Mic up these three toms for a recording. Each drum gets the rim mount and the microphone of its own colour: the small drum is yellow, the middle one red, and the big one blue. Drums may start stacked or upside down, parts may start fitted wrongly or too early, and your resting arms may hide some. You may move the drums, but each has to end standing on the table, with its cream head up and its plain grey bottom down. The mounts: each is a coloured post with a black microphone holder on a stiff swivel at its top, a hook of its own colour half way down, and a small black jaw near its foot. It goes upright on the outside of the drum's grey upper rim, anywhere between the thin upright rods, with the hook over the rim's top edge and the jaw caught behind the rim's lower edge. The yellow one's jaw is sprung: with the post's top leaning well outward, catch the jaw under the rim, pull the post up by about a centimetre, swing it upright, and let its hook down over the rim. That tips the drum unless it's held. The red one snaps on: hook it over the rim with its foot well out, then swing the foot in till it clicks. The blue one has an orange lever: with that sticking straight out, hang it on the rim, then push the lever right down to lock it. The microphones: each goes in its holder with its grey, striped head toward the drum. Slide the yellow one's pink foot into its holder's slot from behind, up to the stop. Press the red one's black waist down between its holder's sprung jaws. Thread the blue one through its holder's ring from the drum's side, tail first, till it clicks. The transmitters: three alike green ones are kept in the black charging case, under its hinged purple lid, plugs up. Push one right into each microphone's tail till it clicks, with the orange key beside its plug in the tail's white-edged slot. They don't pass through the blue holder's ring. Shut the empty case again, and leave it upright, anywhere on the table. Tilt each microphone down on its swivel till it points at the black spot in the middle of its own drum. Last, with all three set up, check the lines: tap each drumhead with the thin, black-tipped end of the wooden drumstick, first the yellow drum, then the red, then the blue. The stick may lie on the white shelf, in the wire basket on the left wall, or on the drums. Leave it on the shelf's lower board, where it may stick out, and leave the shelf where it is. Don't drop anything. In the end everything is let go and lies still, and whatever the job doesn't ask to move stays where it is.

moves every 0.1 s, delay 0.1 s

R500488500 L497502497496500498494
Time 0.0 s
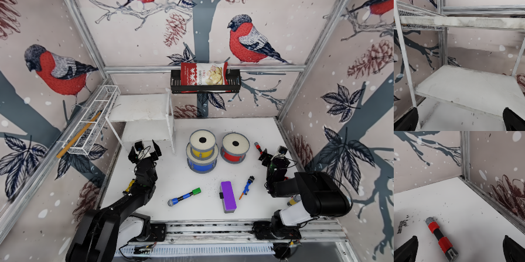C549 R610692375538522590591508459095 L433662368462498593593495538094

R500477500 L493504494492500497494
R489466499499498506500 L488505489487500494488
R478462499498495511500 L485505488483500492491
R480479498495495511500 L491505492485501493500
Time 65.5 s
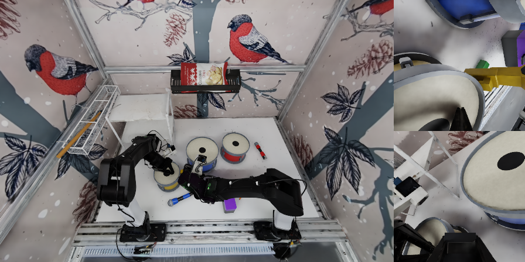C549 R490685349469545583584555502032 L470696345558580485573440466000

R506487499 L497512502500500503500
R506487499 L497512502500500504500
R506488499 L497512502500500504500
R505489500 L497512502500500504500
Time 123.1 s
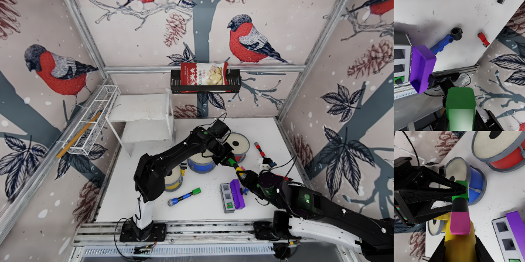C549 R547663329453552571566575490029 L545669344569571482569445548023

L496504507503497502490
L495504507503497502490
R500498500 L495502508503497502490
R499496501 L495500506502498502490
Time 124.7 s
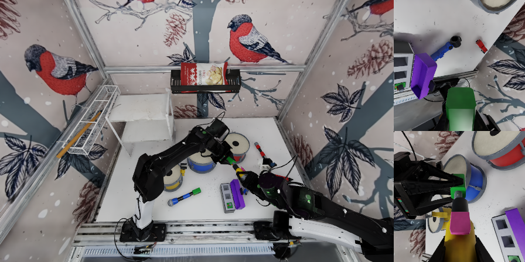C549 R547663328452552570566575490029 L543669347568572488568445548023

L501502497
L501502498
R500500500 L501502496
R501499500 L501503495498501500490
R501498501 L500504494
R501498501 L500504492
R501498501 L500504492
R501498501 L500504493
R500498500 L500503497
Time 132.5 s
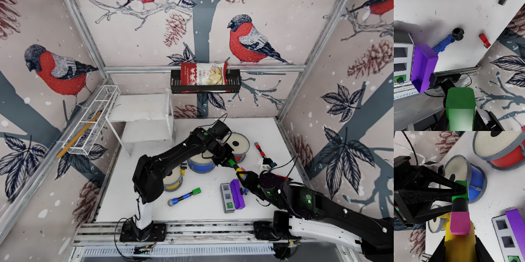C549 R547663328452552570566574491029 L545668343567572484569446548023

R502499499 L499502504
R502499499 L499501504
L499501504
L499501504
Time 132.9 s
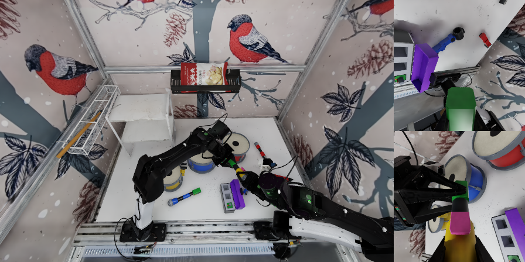C549 R547663327452552570566575490029 L545668343567572484569446548023

L499501504
L499501504
L499501504
L499501504
L499501503
L500501502
L500501502
L500501502
L499501502
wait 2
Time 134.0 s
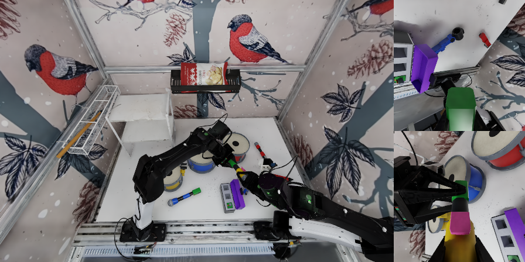C549 R547663327452552571566574490029 L545669343567572484569446548023

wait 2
R500499500500499500524
R500499500500499500524
R499499500500499500521
R496506497498497499500 L503492500501500496490
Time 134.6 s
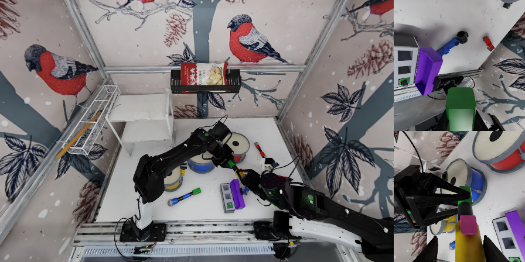C549 R548660328452549573564576490051 L543672343564575484571450549023

R495510496497496497500 L505488500501501495490
R495510496497497498500 L505488501501501495490
R495509496497497498500 L505487500501501495490
R496508496498497499500 L505487500501501495490
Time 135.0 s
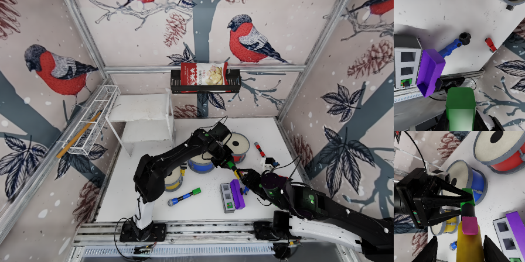C549 R548661328453550572565575490051 L543672343564575484571450549023

R498507497498498499500 L505487500501501495490
R503501491 L505488500501501495490
R508495486 L503489500501500496490
R518486479 L497490498503502500490
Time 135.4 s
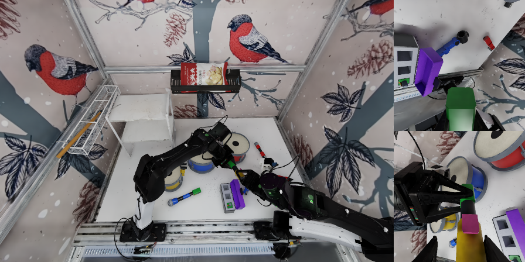C549 R547662326450552569566574492051 L544671343566573484570448548023

R528475477500503498500 L491490496505503503490
R532474483501505498500 L488491495506503504490
R538482505503507491500 L481494491508505509490
R545492525504508485500 L474496489510507513490
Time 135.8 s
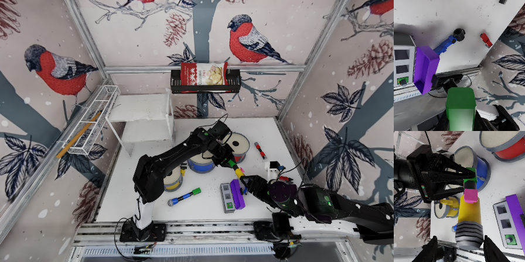C549 R551654318446552566566575494051 L543668342566574484572446544023

R542495530504506483500 L473497489511507515490
R533495523504497481500 L470497489512508516490
R524495519503489480500 L469498486513509518490
R517495515502488482500 L472499487512509517490
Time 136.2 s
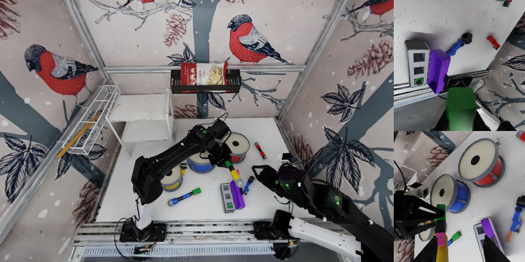C549 R566654330467558575577563485051 L538667341556582488580450533023

R517494515503487481500 L470500488513510518490
R515493515503484480500 L467500489514510520490
R515493512503488484500 L470501491512508518490
R520491511503488483500 L469500490513509519490
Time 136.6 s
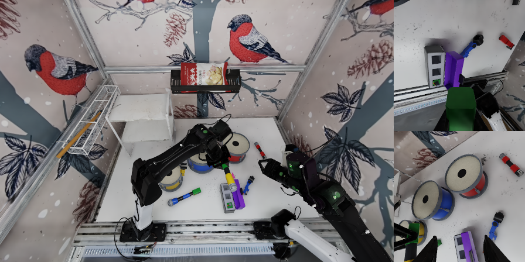C549 R576653338478563575587547487051 L533666338545589493588457520023

R522491509504487481500 L468500491514510520490
R520491507504491484500 L472500493512508518490
R523492504503491482500 L470499493513509519490
R526492503503490481500 L468499494514510520490
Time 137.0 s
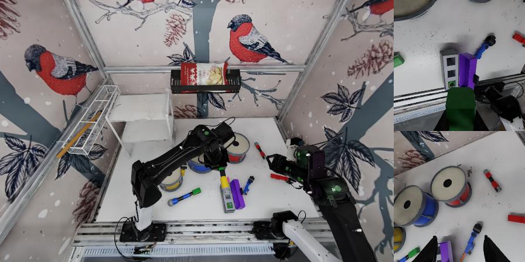C549 R583652341483564575595532494051 L528665336533594499594467509023

R525492502503493485500 L471499495512508518490
R526493499503492483500 L470498495513509519490
R526493496503490482500 L469498496515509520490
R523492496502493485500 L472499497513508518490
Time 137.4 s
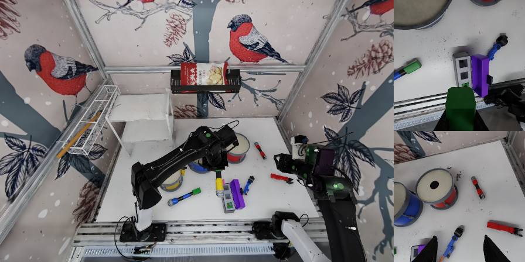C549 R595651342494565576599515496051 L524665334522597506598478497023

R519492495502493487500 L471498497514509520490
R512493494502491488500 L468499499516510522490
R509494495502493492500 L467499500518511525490
R502495496501494495500 L466498500519512526490
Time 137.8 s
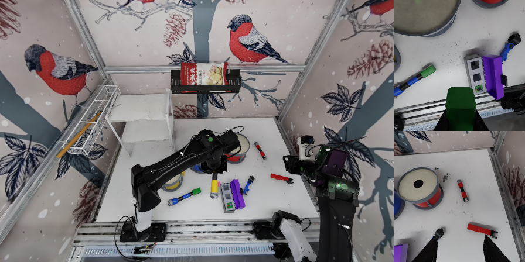C549 R603650341500564577600503497051 L521664333513598515599489488023

R494495498501494498500 L465499501520512527490
R493495498500496500500 L464500503520512528490
R494495498 L464501505520512529490
R495495498 L465500507521512529490
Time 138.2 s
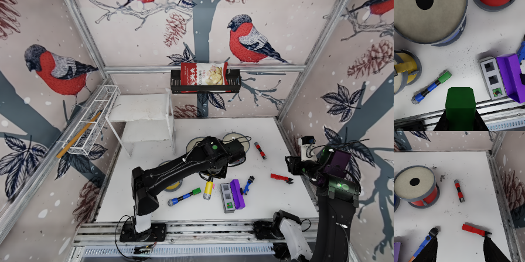C549 R603650341500564577600499500051 L517663331498595530596510474023

R486497499500494500500 L466500509521513530490
R478501500499490500500 L468498510522513530490
R466503501498486499500 L471496511522513528490
R462504501497485498500 L472495512522512527490
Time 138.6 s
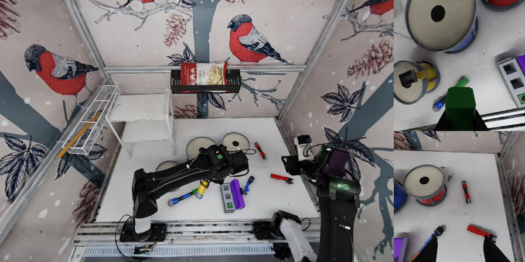C549 R596649341490564576599499513051 L513665332486588545589532466023

R470504501497489497500 L475493511519510524490
R474504502497491497500 L478492513519510523490
R473504504497491496500 L480492513520510523490
R476503505498492497500 L481493512519510522490
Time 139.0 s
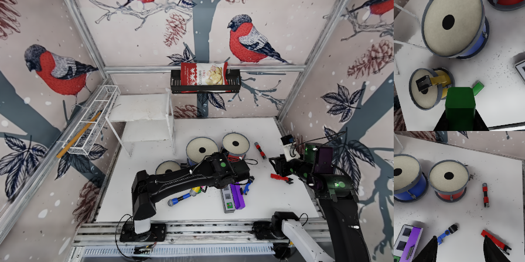C549 R582651341476567570594498534051 L511666333479580556580547463023

R473502506499490497500 L483492512519510523490
R472500507500490497500 L484490514520511523490
R473498508501491497500 L484490513519510522490
R470497510501489498500 L485491513520511523490
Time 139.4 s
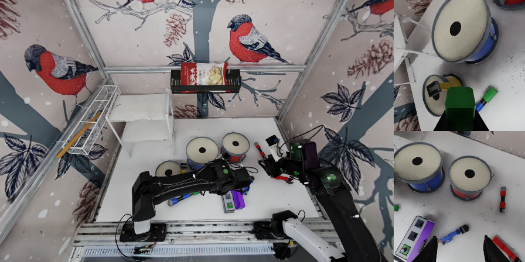C549 R571653341466571561586497552051 L509667334474571566570561462023

R468496511502489498500 L487489514521512523490
R471495511502490498500 L488489513520511522490
R467495510503488498500 L490487514521511522490
R466496511503487498500 L491486515522512523490
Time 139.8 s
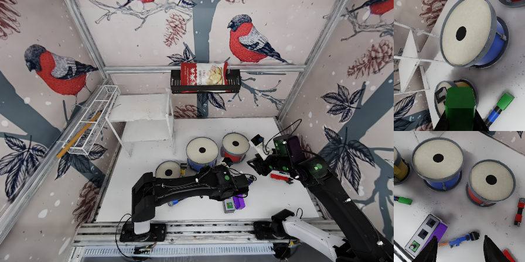C549 R560655343459575552577497564051 L508668336472561575559572464023

R469494509503488499500 L491487513520511522490
R466494510503486499500 L493487513521512523490
R462495509502484499500 L495485514522513523490
R464496507502485500500 L495486512521512522490
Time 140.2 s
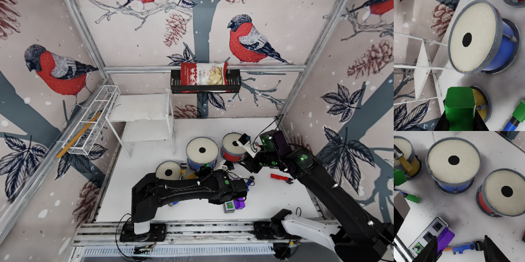C549 R549655344454577544565496576051 L508669339472549583546583467023

R461497506502484500500 L497485513521512522490
R475496505502489501500 L498483510519509518490
R484494504503493501500 L497482507516507515490
R494494504503498502500 L496482505514504512490
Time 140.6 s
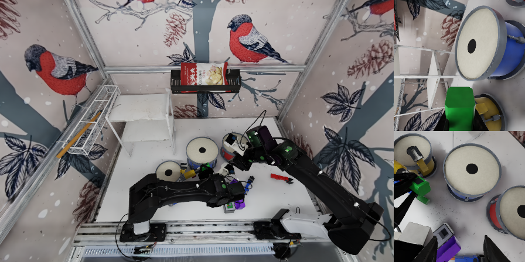C549 R540656345449578536554496584051 L509670341475539589535589470023

R497494502503499502500 L493483503512503511490
R497494503502500502500 L491485502511502511490
R497494502 L491485502511502511490
R498495502 L493486502510502510490
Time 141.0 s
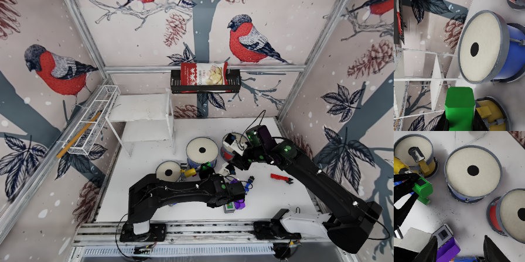C549 R539656345449578536553496584051 L509669341476537590533590472023

R498496502 L494487502509501508490
R499498501 L496488502507501505490
L497491502506500503490
L498494501504500502490
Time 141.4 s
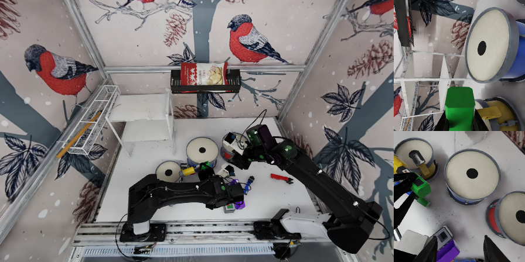C549 R539655346448576538553495584051 L507666342475529592526594477023

L499497501
hold
hold
L501502500
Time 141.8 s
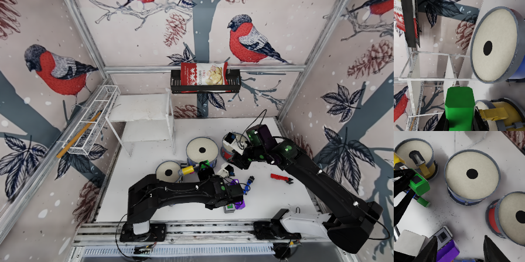C549 R539655346448576538553495584051 L507665342474527593524595480023

L501502500
L501502500
L501502500
L501502500
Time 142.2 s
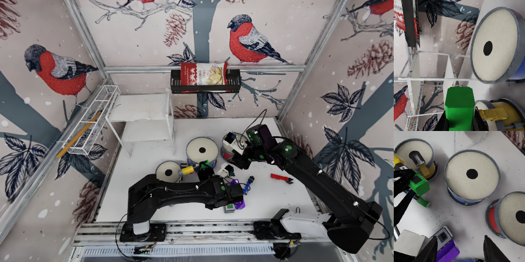C549 R539655346448576538553495584051 L507665342474527593525595480023

L501502500
L501502500
L501502500
L501502500
L501502500
L501502500
R493501500500496499500 L503503502502502502490
R486502501500493499500 L505504505504504505490
R472504502499487498500 L508506510508507511490
R463506502498482497500 L510503514513510515490
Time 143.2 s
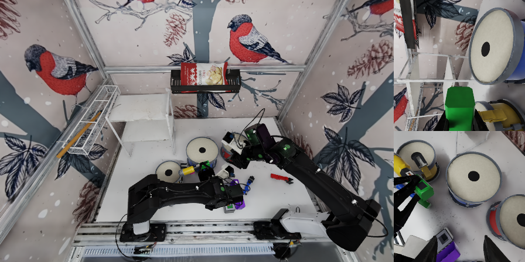C549 R536654346447577536551495586051 L508668342476525594521596480023

R457506502497479497500 L513497517516512515490
R456506500497477497500 L517489520519512513490
R472506497498483497500 L516483519517509508490
R473507495497482496500 L507488518517508508490
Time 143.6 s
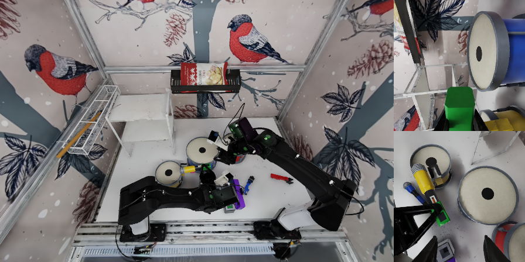C549 R520655349442578523532496595051 L511674345484516597502599484023

R474508494497482496500 L499490516517508508490
R476507495497484496500 L494490514516506507490
R479511493496485495500 L492490512514505505490
R484511492495486495500 L491489509512504503490
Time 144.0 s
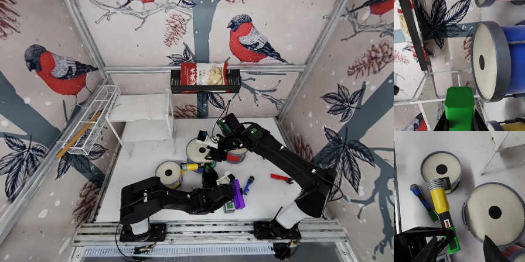C549 R511656350441579514518496598051 L513676347487509599494599491023

R485509493496487496500 L491485507511504500490
R488510492496488496500 L493482506509503497490
R492511491495490496500 L498481505507503494490
R494509492496491496500 L503482504505504493490
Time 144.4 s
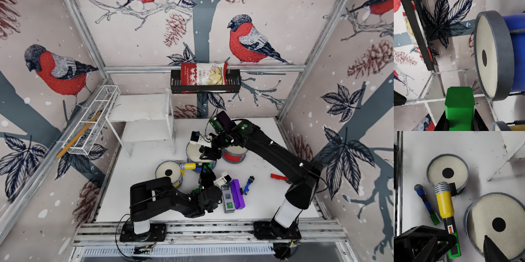C549 R505656350440580508508496600051 L509675348487502599488599496023

R495509492496492496500 L503487503504504494490
R495510492496493496500 L503492503503504496490
R495510492495493496500 L503493503502504496490
R496511492495493496500 L504496503502504496490
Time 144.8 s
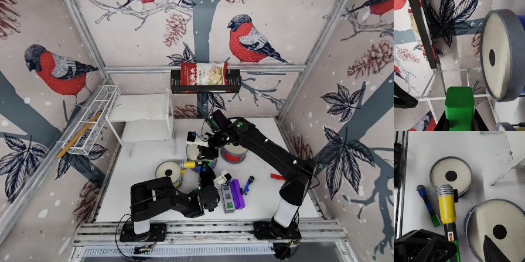C549 R502656350441580505503497600051 L509673348487500599491600498023

R499510493495494496500 L504497502501503497490
R502511492496496496500 L503497500501502497490
R504510492496497496500 L502499500
R504509492496497497500
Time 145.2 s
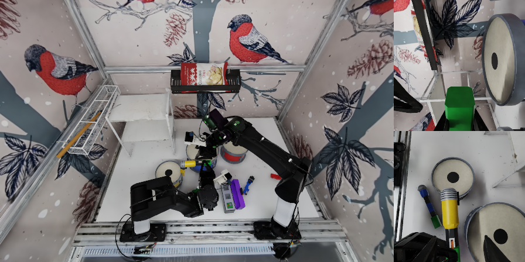C549 R500656350441581503500497600051 L510672349490500599493600500023

R504509492496497497500
R504509493496497497500
R504509494497498497500
R503508496497499497500
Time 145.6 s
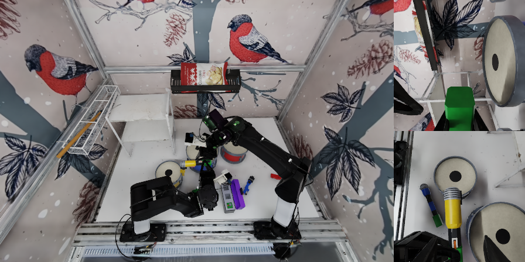C549 R501657349442582500499499600051 L510672349490500600494600500023

R502506498
R501505499
R500502499
hold
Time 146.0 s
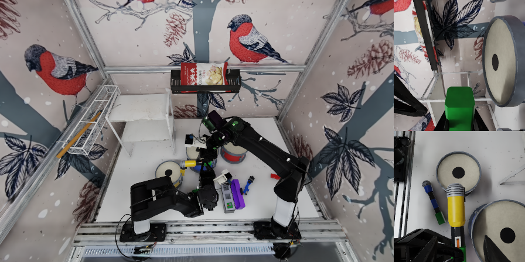C549 R502659348444583498498501600051 L510672349490500600494600500023

hold
hold
R496496506497504501500
R493494512494508501500
R488497513489513502500
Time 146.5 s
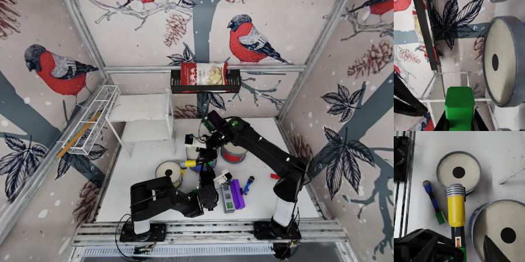C549 R500658349444583498499502600051 L510672349490500600494600500023

R488501511484518501500
R488506507481521501500
R487506507480522501500
R487506508479523501500
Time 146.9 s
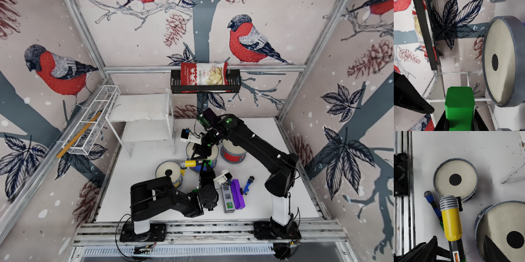C549 R496660351443582494515518597051 L510672349490500600494600500023

R485505509480523501500
R485507509479523501500
R485509508479523500500
R484510507479523500500
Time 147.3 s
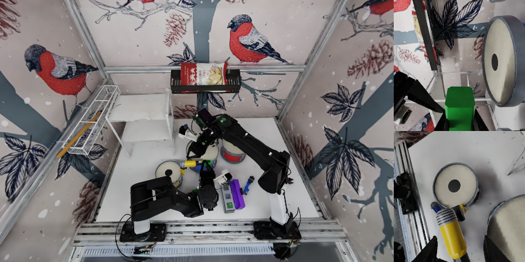C549 R492663353442581491533533588051 L510672349490500599494600500023

R484510508479523500500
R483511507480523500492
R481511508480523500492
R480512508481522501484
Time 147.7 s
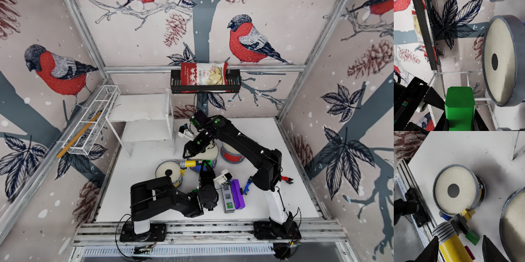C549 R488669354442580486554550567045 L510672349490500599494600500023

R478513509481522501488
R478514509481522501484
R478515510481522500489
R478516510481522500484
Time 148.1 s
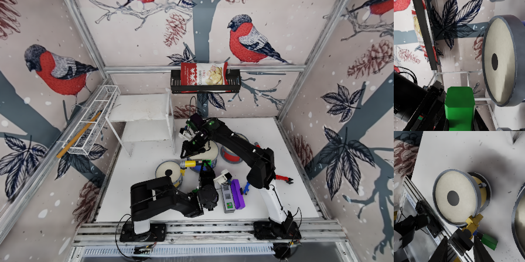C549 R483675356441579483567560543024 L510672349490500599494600500023

R478516510481521500489
R478517509481521500487
R477518509482521500492
R478519507484518500493
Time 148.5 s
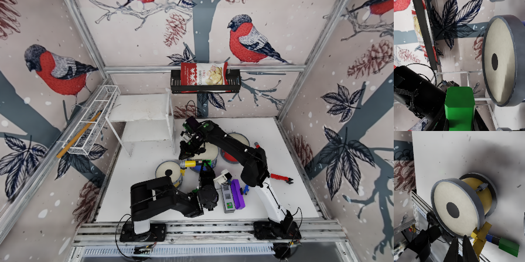C549 R478683357440577479576563516002 L510672349490500599494600500023

R479517506487515500500
R481513505491512501500
R484508505494510501500
R485505504497507502500
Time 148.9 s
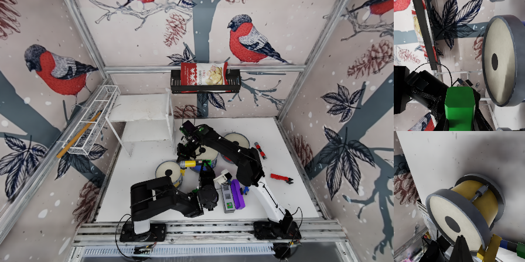C549 R474689357439576477579562498000 L510672349490500599494600500023

R487506503498504502500
R488508502499503502500
R489509502
R490508502
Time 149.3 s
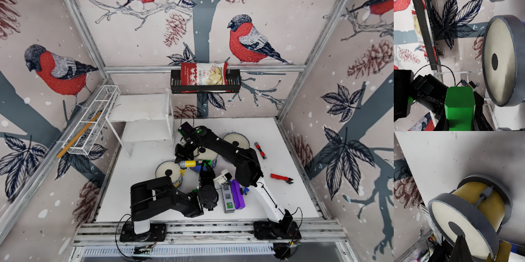C549 R471690357438575478578562494000 L510672349490500599494600500023

R491510501
R493511501
R495510501
R497509502
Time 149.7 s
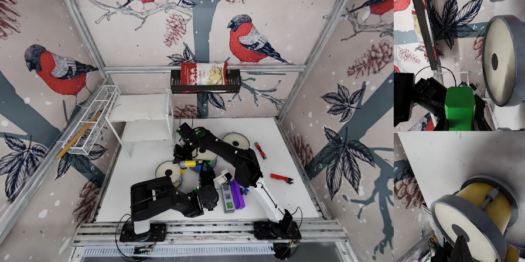C549 R469691356437575478577563494000 L510672349490500599494600500023

R498509503
R498507503
R498507503
R498506503
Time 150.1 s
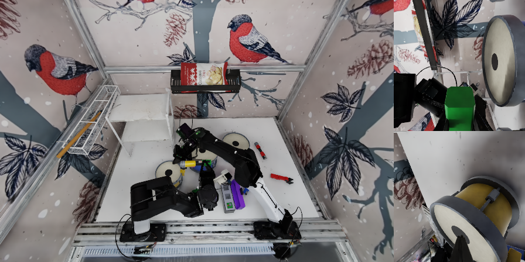C549 R469691356437574478577564494000 L510672349490500599494600500023

R499505502
R499503501
hold
hold
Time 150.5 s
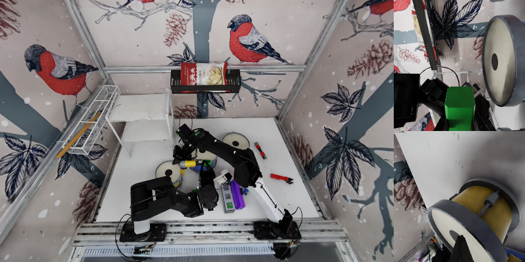C549 R469693357437574478577563494000 L510672349490500599494600500023

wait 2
R498502499 L498503500500501500490
R495505498499501499500 L496506501
R493508498 L494509501500502501490
R492511498 L491511501
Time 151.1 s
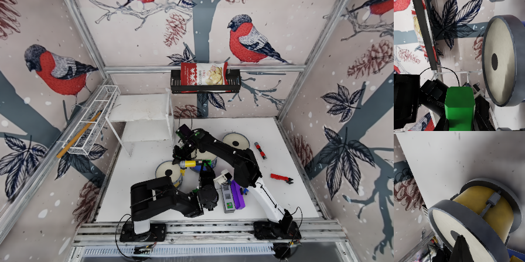C549 R468694356437575478577563493000 L510673349490500599493600500023

R494512500 L489512502501503501490
R496509503 L490511502501503500490
R499509503 L493507502501503500490
R501508502 L496503501
